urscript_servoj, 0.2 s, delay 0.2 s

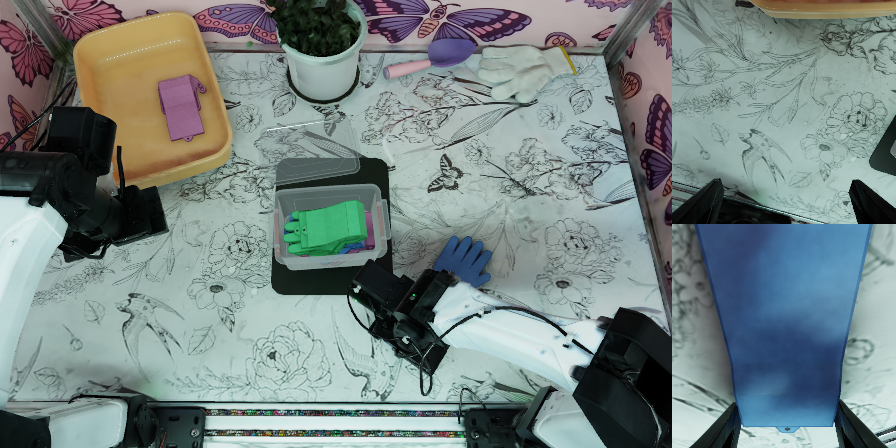R joints 54 92 47 -48 -1 89, 136 -115 18, -3 -2 -100, -58 -81 4, 66. L joints -2 82 74 -74 -4 -22, 269 305 174, 15 5 -99, 34 -94 0, 91. Camera 5 5 864, 38 0 -93, 0 -100 1
servoj([0.9375, 1.5986, 0.8197, -0.8326, -0.0091, 1.5608]) # right
rq_move(72) # right
servoj([-0.0385, 1.4290, 1.2977, -1.2959, -0.0744, -0.3834]) # left
rq_move(0) # left

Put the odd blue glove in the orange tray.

servoj([1.0471, 1.5889, 0.8258, -0.8032, -0.0014, 1.7786]) # right
rq_move(114) # right
